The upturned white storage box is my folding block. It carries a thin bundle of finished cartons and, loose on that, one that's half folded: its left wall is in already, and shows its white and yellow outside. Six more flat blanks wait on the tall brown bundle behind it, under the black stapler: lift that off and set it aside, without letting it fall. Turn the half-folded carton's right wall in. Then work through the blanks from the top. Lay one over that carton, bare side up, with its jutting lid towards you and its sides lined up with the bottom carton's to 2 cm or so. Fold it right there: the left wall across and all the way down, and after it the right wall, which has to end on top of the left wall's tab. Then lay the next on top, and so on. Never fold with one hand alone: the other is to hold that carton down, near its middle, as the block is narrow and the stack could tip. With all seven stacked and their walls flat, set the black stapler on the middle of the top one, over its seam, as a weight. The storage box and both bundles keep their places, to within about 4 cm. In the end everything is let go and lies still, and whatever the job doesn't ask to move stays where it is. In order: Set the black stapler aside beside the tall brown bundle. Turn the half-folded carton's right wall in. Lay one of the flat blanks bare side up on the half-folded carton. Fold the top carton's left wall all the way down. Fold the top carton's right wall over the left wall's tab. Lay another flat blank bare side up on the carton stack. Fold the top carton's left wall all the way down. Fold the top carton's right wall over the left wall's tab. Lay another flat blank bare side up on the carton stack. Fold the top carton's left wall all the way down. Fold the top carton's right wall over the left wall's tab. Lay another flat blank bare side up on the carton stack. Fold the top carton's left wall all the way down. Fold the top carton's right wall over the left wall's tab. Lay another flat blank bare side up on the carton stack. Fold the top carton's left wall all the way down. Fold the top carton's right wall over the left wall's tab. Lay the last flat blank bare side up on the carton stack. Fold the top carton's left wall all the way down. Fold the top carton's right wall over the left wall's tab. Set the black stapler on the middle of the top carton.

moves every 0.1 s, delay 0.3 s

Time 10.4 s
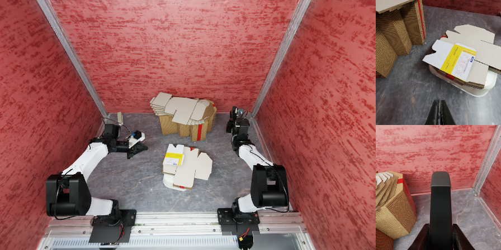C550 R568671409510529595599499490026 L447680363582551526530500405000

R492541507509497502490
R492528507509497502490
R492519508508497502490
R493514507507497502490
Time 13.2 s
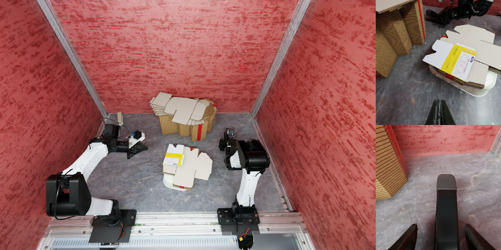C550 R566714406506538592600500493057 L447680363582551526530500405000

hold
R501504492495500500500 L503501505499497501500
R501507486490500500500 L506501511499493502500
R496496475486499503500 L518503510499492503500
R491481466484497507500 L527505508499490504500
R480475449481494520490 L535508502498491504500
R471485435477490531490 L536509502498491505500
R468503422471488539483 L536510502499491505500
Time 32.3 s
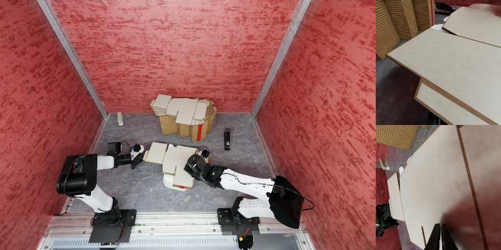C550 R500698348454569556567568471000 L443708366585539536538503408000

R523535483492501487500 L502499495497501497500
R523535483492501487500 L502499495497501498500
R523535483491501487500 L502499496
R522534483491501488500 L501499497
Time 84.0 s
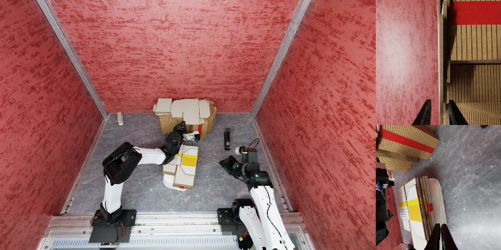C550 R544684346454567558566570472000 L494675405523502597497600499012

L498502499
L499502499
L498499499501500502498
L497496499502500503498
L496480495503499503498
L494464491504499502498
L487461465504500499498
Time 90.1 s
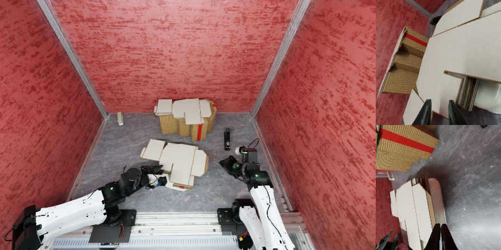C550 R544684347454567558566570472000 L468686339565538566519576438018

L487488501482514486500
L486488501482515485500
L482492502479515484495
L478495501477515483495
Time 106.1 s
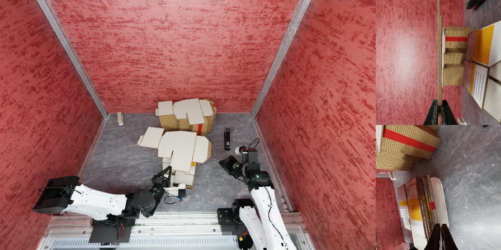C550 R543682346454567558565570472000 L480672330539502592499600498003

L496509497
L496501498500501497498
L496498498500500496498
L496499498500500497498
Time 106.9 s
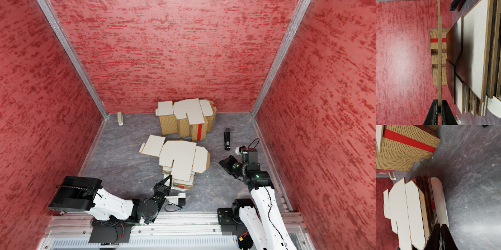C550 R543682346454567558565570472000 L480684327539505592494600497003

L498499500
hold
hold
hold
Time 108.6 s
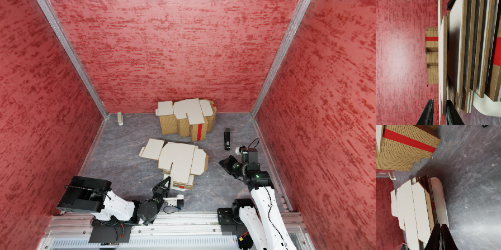C550 R543682346454567558565570471000 L478690327539506592497600495015

L482527497491503513500
L482526497486507512500
L490520498477513505500
L498520499469519501500
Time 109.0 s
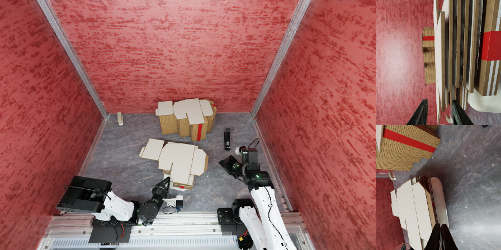C550 R543682346454567558565570471000 L477693327539509592494600493027

L502512504464520496494
L506501503461521490493
L507490503465520487493
L505486503468519485500
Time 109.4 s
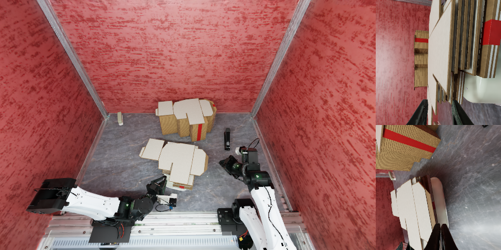C550 R543682346454567558565570471000 L473691328549523584500597474026

L500492503473518487500
L496493503475516487500
L493495502478515488495
L491494502480514488495
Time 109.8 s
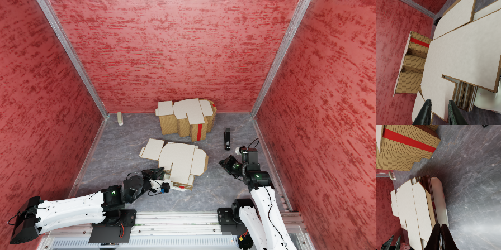C550 R543682346454567558565570471000 L470684336561533572516584448019

L489493502481514488500
L488493501481514487500
L487493501480515487500
L486495501479515486500
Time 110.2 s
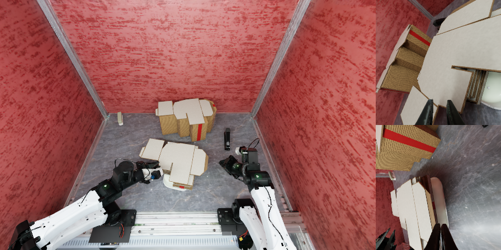C550 R543682346454567558565570471000 L463683342568537563524570433014

L482497502477515485494
L479498502475515483494
L472496507473513481500
L468495510471511478500
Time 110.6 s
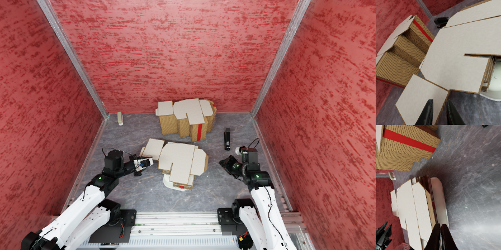C550 R543682346454567558565570471000 L454682349573540556531553421013

R501498505500505500500 L464493519476508479500
R501497510501510500500 L463493525481506481500
R491494514502512500500 L468513530490503486493
R482492517504513501500 L473536532495500490493
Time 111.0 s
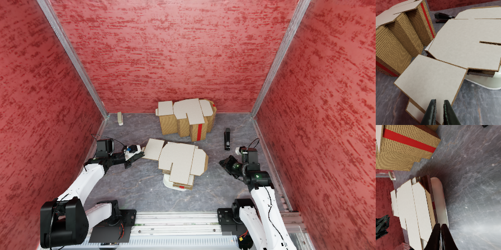C550 R543682346454567559565570471000 L440685358579543543536524410007

R471491517505511503500 L498541518496498492500
R466491519505512504500 L516533510497496492500
R456492518505511504500 L530514498498497492500
R447490518505509505500 L534501495497499494500
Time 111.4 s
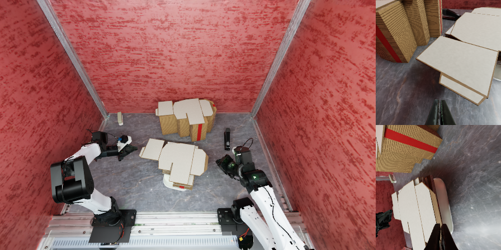C550 R538681347456567560564570469000 L428693370582542538539508408000

R433488516505506506500 L528491496499499496500
R423482517506504507500 L525491495499500496500
R433488514507501507500 L520498490497501497500
R448500511506500507500 L517503487496503497500
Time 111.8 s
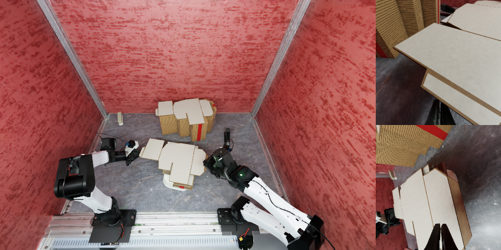C550 R521684347456568559565569468000 L437701368584540537540502408000

R479512506503501503500 L510501490497502497500
R496524500500501498500 L505500493497502498500
R513537488494500490500 L502499496498501498500
R523543480491499485500 L502499496498501498500
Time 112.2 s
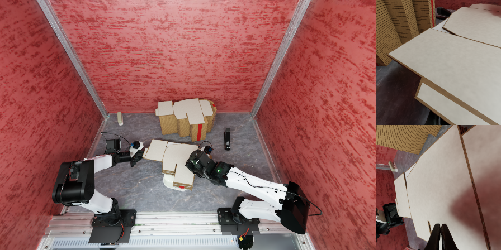C550 R501687348453567557565570471000 L444701366585539536539502408000

R521537482491499486500 L502498496498501498500
R521536483491499486500 L502499496498501498500
R520535483491499486500 L502499496498502498500
R520535483490499486500 L502500496498502498500
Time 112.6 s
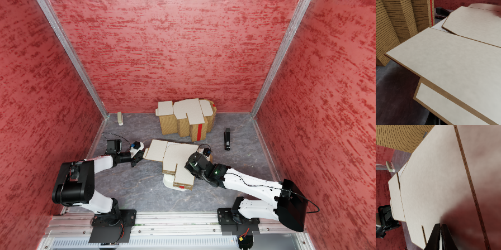C550 R501691348454567558566570471000 L444701366585539536539502408000

R520535483490499486500 L502500496498502498500
R520535483490499486500 L502499497
R520535483490499486500 L501499498
R520535483490499486500
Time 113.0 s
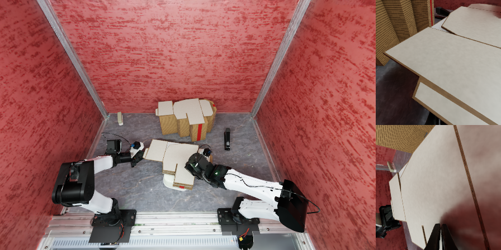C550 R501691348454567558565570471000 L444701365585539536539500408000

R520535483490499486500
R520535483490498486500
R520535483490498486500
R520535483490498485500 L500500502
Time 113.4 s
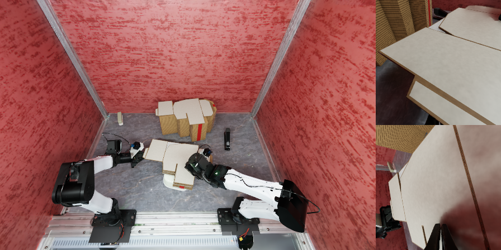C550 R501691348454567558565570471000 L445701364586538534538499407000

R520535483490498485500 L500500502
R520535483490498485500
R520535483490498485500 L499500502
R520535483490498485500 L499499502
R520535483490498485500
R520535483490498485500
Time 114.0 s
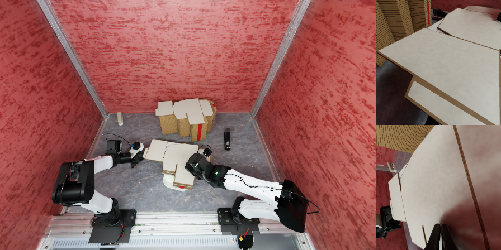C550 R501691348454567558565570471000 L445701364586538534537499407000

R520535483490498485500
R520535483490498485500
R520535483490498485500 L501498492494499500500
R520535483490498485500 L501496483489499500500
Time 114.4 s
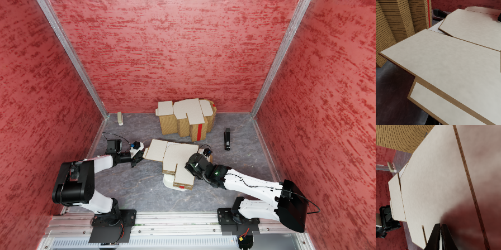C550 R501691348454567558565570471000 L445700364586538534537499407000

R520535483490498485500 L500480482487498502500
R520535483490498485500 L499464485488497504500
R520535483490498485500 L503452495492495508500
R520535483490498485500 L509450500493494511500
R520535483490498485500 L521458502494493511500
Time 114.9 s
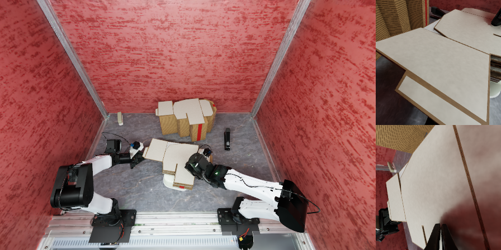C550 R501691348454567558565570471000 L445697361586540531537492408000

R520535483490498485500 L529464505495490511500
R520535483490498485500 L538476504497490511500
R520535483490498485500 L544481505499490510500
R520535483490498485500 L547493506501491510500
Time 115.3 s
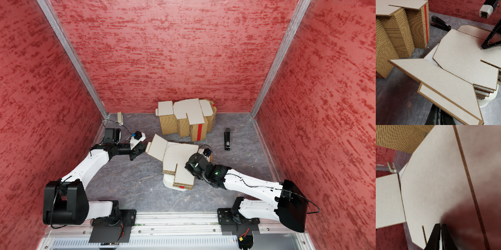C550 R501691348454567558565570471000 L451678363583546531537496407000

R520535483490498485500 L548500507503492509500
R520535483490498485500 L547513508504493508500
R520535483490498485500 L546521508504495507500
R520535483490498485500 L534526509504496504500
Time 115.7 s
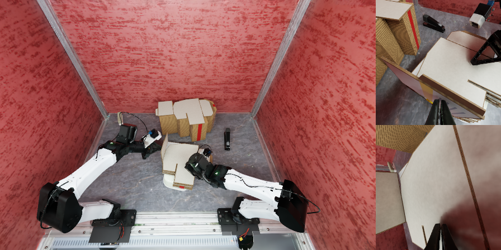C550 R501691348454567558565570471000 L469674359579555528535498406000

R520535483490498485500 L523528509504498502500
R520535483490498485500 L507530507502497502500
R520535483490498485500 L496534503499496504500
R506516488495495493500 L484541495494495508500
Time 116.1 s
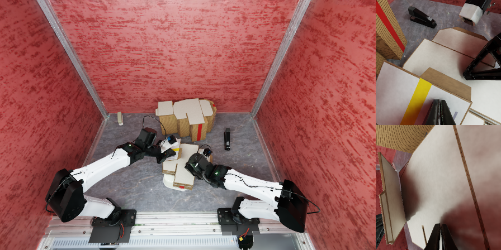C550 R501691348454567558565570471000 L485682356575561524531499405000

R493497493499492500500 L476546488490494512500
R510490488499484501500 L479537490491495511500
R529483483499477503500 L479537489491495511500
R544481486503477507500 L480536490491495511500
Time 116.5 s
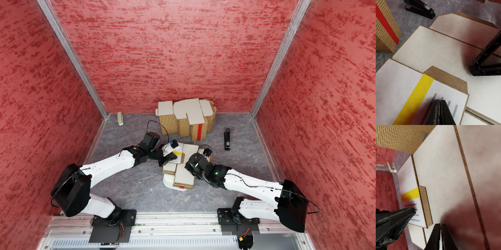C550 R501691348453567558565570471000 L485690355574564522531498405000

R545487486505478509500 L480536490491495511500
R538499485504478507500 L480536490491495511500
R532504486503479506500 L480536490491495511500
R527501486505479507500 L480536490491495511500
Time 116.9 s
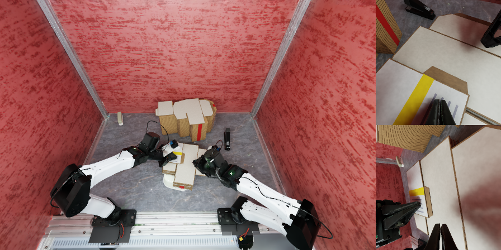C550 R512684348442561555562576480000 L485690355574563523531498405000

R524498486507480507500 L480536490491495511500
R527493497513484506500 L480536490491495511500
R531490508517488505500 L480536490491495511500
R529515519514497503500 L480536490491495511500
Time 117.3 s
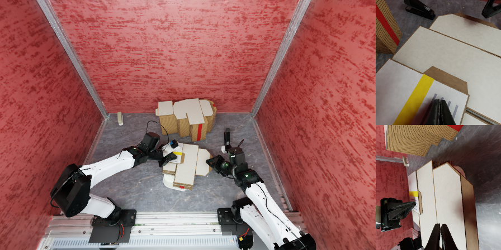C550 R528685349435555553557581486000 L485690355574563523531498405000

R524542526508505502500 L480536490491495511500
R493548514498506503500 L480536490491495511500
R472533508492507504500 L480536490491495511500
R471498502493506499500 L480536490491495511500
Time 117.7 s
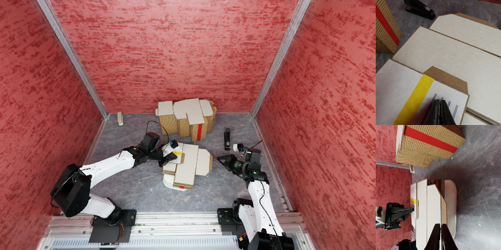C550 R542688353435548559554584492000 L485690355574563523531498405000

R485478500492508495500 L480536490491495511500
R496458511495515492500 L480536490491495511500
R495445519498519489500 L480536490491495511500
R478447521500519490500 L480536490491495511500
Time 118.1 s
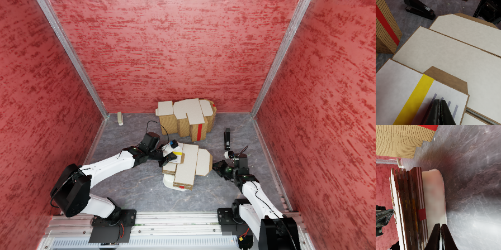C550 R533702351434554552554582482000 L485690355574563523531498405000

R468453522502520492500 L480536490491495511500
R456471521501517494500 L480536490491495511500
R450486522499516495500 L480536490491495511500
R451505517499512496500 L480536490491495511500
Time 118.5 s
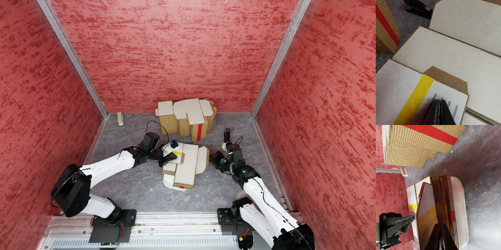C550 R526683355443558559558579479000 L485690355574563523531498405000

R452516514500508497500 L480536490491495511500
R471521504500504497500 L480536490491495511500
R486522497499501497500 L480536490491495511500
R506526487495500494500 L480536490491495511500
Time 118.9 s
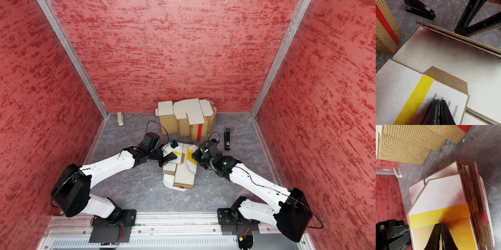C550 R507685357453566558565571472000 L485690355574563523531498405000

R520539478490499488500 L480536490491495511500
R520539478489499488500 L480536490491494511500
R519537479489499487500 L480536490491494511500
R519537480489499487500 L480536490491495511500
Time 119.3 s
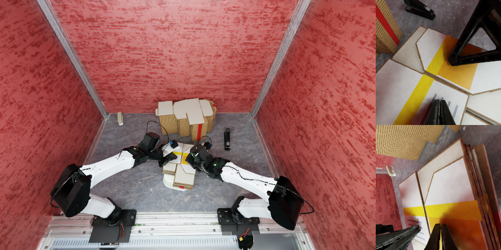C550 R502690356454568558566569471000 L485690355574563523531498405000

R518537480489499486500 L480536490490495511500
R518537480488499486500 L480536489490495511500
R519537480488499486500 L480536490490495511500
R519537480488499487500 L480536490490495511500
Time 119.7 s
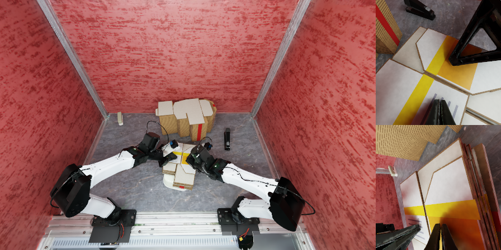C550 R502690356454567559565570471000 L485690355574563523531498405000

R518536480488499487500 L480536490490495511500
R511520487493498492500 L487519495495497508500
R503504494497498497500 L494502500500499505500
R518493484494494494500 L489486513509493513514
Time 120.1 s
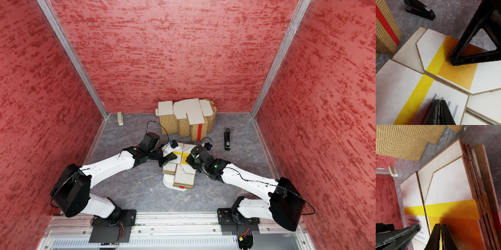C550 R502690356454566559565570472000 L485690355574563523531498405000

R533482475491491491500 L484471525519488520508
R551480470493489493500 L490461540533483523512
R557478473498488499500 L496458547543482524505
R556483476501489502500 L498466544545482524513
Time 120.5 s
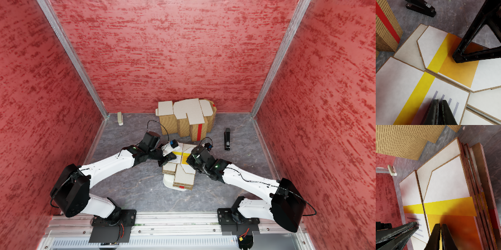C550 R504690354454569556567568471000 L484689356570567525532502405006

R551493476501489501500 L499469544545481524509
R541498479500489500500 L501469544544481523513
R535496483501490501500 L503467542544481522508
R528494489503493501500 L504462540545481520513
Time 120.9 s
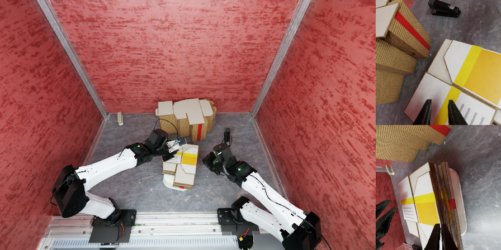C550 R525683349453570554567568471000 L487679364553566553534541415020

R524492493504495501500 L504458537546481519509
R517491498505498501500 L505455535546481517513
R513490503504500501500 L505453532545481516509
R505489503505499501500 L505456529543482515513
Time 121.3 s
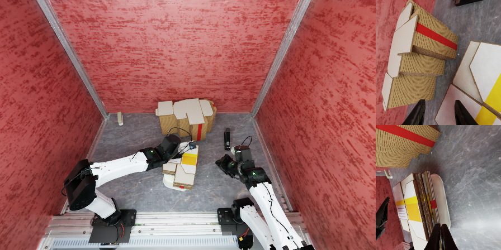C550 R540683346454570555566568469000 L492677372533552579524576440036

R499489503505498501500 L504459525540483514509
R497489503505497500500 L505473528533487512511
R497489503505497500500 L506484532528489510507
R498489503505498500500 L505494537517493504500
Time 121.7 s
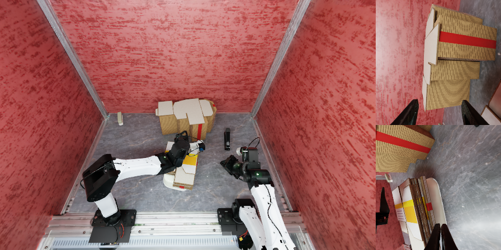C550 R545683346456569557565568467000 L498673381518523596507597475052

R498489503505498500500 L500501542508495499500
R498489503505498501500 L493497540504495496500
R498490503504498501500 L493494536503496494500
R499491503504499501500 L495497528502496495495
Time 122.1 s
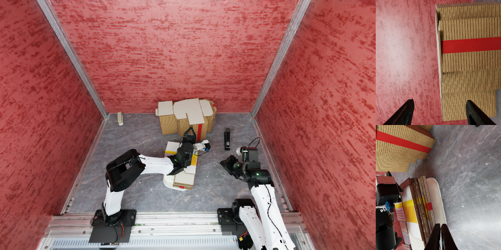C550 R545683346456569557565569467000 L504676390513505599491600496061

R499492503503499500500 L496501523501497496495
R500495503 L495502517501496497466
R500497502 L493502513501496497469
L493500509501496497484
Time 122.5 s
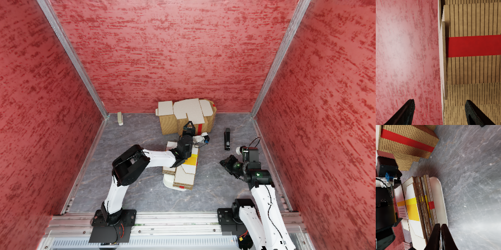C550 R544681346454568557565570470000 L503675401510503599494600498058

L493500506501496497500
L493499505501496497500
L493499505501496497500
L493499505501496497500
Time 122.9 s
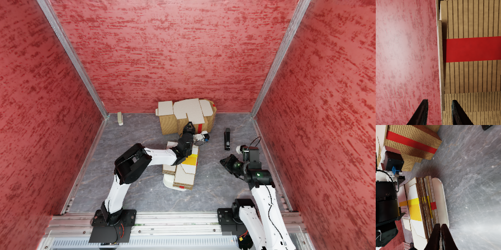C550 R544680346454567558566570472000 L503676404510503599494600497027

L493499505501496497500
L493499504501497497500
L494498502501497497500
L496497501501498497500
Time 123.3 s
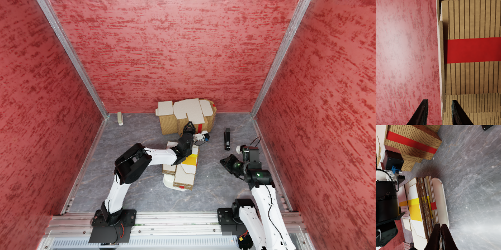C550 R544680346454567558566570472000 L503676404510503599494600497027

L497497500501498497500
L499498499
hold
hold
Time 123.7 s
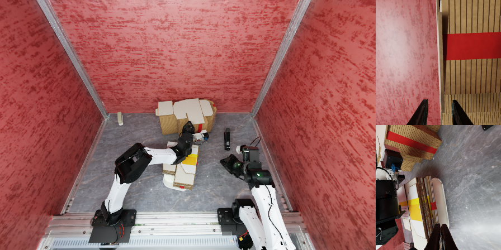C550 R544680346454567558566570472000 L502677405508503600495600497027

hold
hold
hold
L501501499500501501473
